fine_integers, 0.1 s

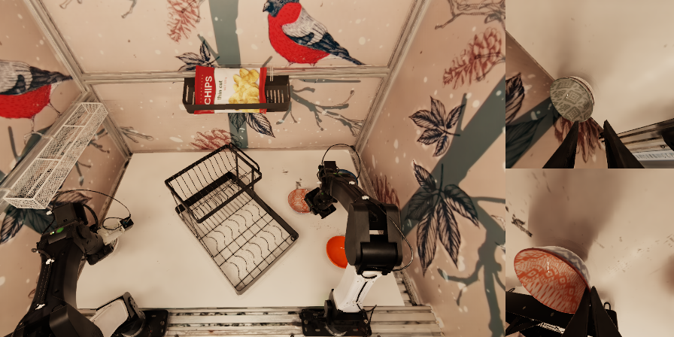R 359 -287 68, 18 15 -97, -82 -52 -23, 4. L 200 424 134, 30 22 -93, -70 -61 -37, 33. Camera -107 -75 882, 64 1 -77, 0 -100 -2
35867,-28740,6763,-25633,13960,-1214,433,19992,42444,13357,-25414,11637,-2562,3257

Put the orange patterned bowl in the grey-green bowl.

34587,-28773,13424,-26301,11616,-2520,0,19058,39761,15128,-24499,13277,-2310,3316
